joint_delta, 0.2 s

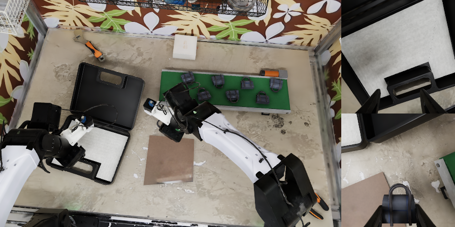R joints 40 113 85 -39 -10 -26, 331 19 86, 17 38 -91, 92 -39 1, 44. L joints 3 72 46 -55 7 36, 224 298 90, 15 -11 -98, -57 -82 1, 55. Camera 62 -3 875, 37 2 -93, 8 -100 1

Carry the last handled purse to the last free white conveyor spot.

R471568611450534585490 L500500500500500500499
